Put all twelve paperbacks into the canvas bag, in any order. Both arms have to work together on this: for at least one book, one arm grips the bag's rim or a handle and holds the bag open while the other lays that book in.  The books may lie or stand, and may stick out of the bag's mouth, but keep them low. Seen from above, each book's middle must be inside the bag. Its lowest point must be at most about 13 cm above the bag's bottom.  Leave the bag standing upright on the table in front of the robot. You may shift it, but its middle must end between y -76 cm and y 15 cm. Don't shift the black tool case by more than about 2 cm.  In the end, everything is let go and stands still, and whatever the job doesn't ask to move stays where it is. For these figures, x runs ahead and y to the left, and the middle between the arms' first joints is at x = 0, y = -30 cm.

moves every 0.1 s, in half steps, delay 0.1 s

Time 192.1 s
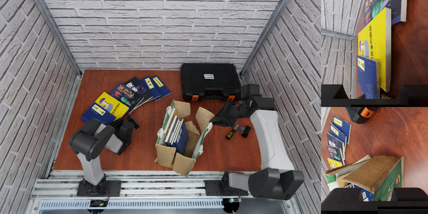C558 R558677341453582534567558453011 L424729363449536578542590485032

L489502509498500501500
L494502507498500501469
L497502503498500501469
L499500503501500502482
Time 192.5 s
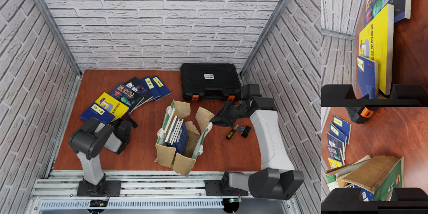C558 R558677341453582534567558453011 L422729363449537578541590485010

L500500504500500500490
L500500504500500500490
L502500504502500499490
L498494496495500502490
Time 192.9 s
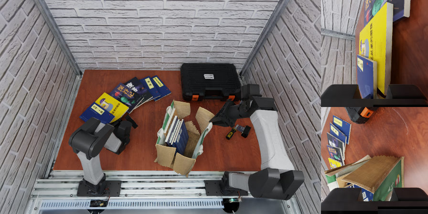C558 R558677341453582534567558453011 L422729363449536578541590485010

L494488487485500507490
L493460485484500507490
L494432487485500507490
L502400504502500499491
L507384516513500494491
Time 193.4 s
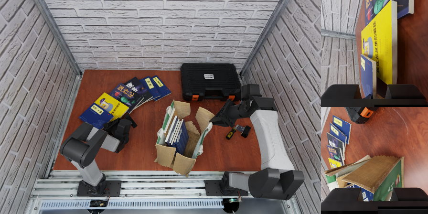C558 R558677341453582534567558453011 L422718363449538577540590482008

L508418514511500495493
L505456506504500498494
L502488499496500502495
L501492497496500502495
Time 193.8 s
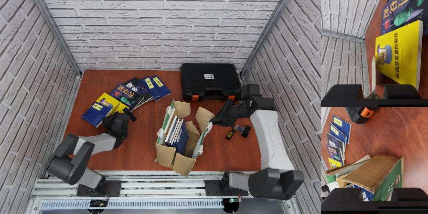C558 R558677341453582534567558453011 L422712364450537578541590484006

L501488502
L501486502
L501488502
L501488502
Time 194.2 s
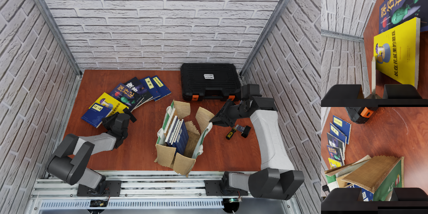C558 R558677341453582534567558453011 L422711364450537578540590483006

L501488502
L502490504505498498495
L502490505505498498495
L502492505505498498495
